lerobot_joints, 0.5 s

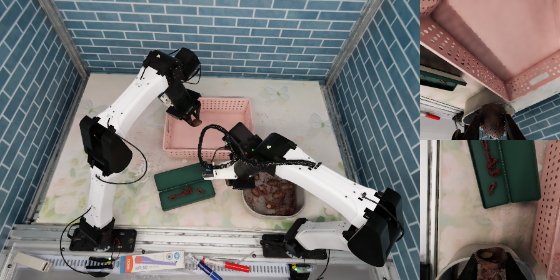R joints 48 74 63 -62 -8 -49, 163 -87 159, 9 32 -95, 98 12 13, 29. L joints -31 124 131 -88 18 -86, 349 33 203, -3 -34 -94, 81 -56 18, 28. Camera -143 -18 877, 53 -1 -85, 3 -100 2
{"right_j1.pos": 47.9, "right_j2.pos": 73.8, "right_j3.pos": 62.9, "right_j4.pos": -61.9, "right_j5.pos": -8.3, "right_j6.pos": -48.9, "right_grip.pos": 31, "left_j1.pos": -31.3, "left_j2.pos": 123.7, "left_j3.pos": 131.1, "left_j4.pos": -88.2, "left_j5.pos": 17.8, "left_j6.pos": -86.2, "left_grip.pos": 30}

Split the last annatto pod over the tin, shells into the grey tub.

{"right_j1.pos": 38.9, "right_j2.pos": 53.1, "right_j3.pos": 38.9, "right_j4.pos": -54.3, "right_j5.pos": 0.8, "right_j6.pos": -47.7, "right_grip.pos": 24, "left_j1.pos": -31.3, "left_j2.pos": 123.7, "left_j3.pos": 131.1, "left_j4.pos": -88.2, "left_j5.pos": 17.8, "left_j6.pos": -86.2, "left_grip.pos": 23}
